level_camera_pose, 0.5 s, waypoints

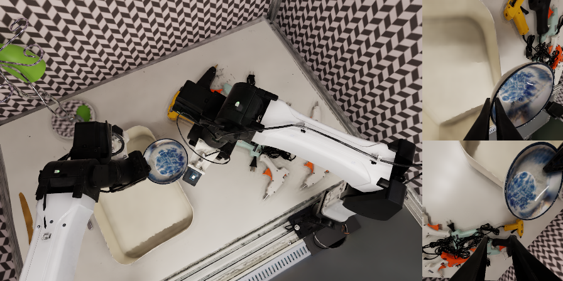R -16 554 167, -26 96 3, -86 -25 44, 37. L -173 597 115, 28 93 23, 87 -35 34, 6. Camera 750, 0 95 31, 100 0 0
R496639292474596503414475544037 L457649279528593523587465534006

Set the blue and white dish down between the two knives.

R494645299477597505427480565038 L439650271523593528582466546000
